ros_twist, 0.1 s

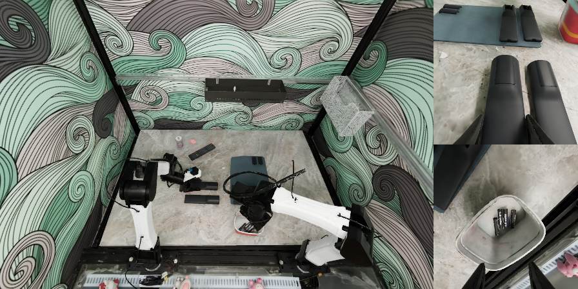R 130 -92 130, 1 -3 -100, -77 -64 1, 48. L 334 144 35, -2 -86 -51, -100 0 4, 44. Camera -119 64 901, 64 -1 -77, 1 -100 2

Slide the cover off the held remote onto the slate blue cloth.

right_twist: {linear: {x: 0.127, y: 0.015, z: 0.041}, angular: {x: -0.09, y: -0.13, z: 0.08}}
right_gripper: {position: 0.050}
left_twist: {linear: {x: -0.019, y: -0.034, z: 0.088}, angular: {x: -0.02, y: -0.05, z: 0.33}}
left_gripper: {position: 0.000}
